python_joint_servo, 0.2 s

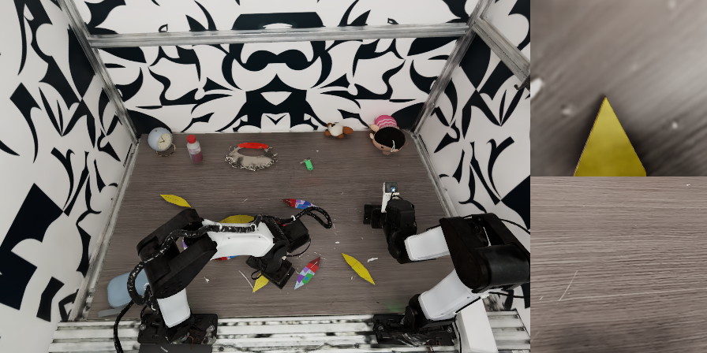R joints 8 93 18 42 16 -2, 357 -304 48, 85 -16 -51, -9 -98 16, 95. L joints -58 100 55 -43 0 -22, 148 66 15, 0 1 -100, -59 -80 -1, 72. Camera -148 70 882, 60 1 -80, 1 -100 -1
right.servo_j([0.132, 1.620, 0.314, 0.733, 0.280, -0.029])
right.gripper.move(0.095)
left.servo_j([-1.010, 1.746, 0.957, -0.754, -0.004, -0.380])
left.gripper.move(0.072)

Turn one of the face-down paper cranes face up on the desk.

left.servo_j([-1.009, 1.746, 0.948, -0.748, -0.004, -0.380])
